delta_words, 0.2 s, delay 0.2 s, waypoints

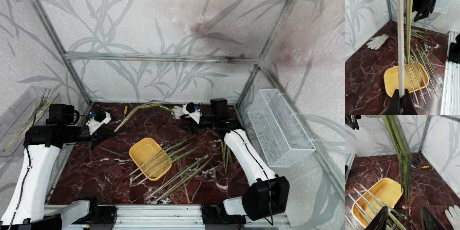R 57 578 440, -89 36 28, 27 -7 96, 44. L -224 544 350, 79 50 37, 42 0 -91, 6. Camera 895, 2 77 64, 100 -3 0

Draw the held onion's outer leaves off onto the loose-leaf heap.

R left 30 up 10 away 10 cw 1 tipleft 4 open 1 L tipaway 0 close 3
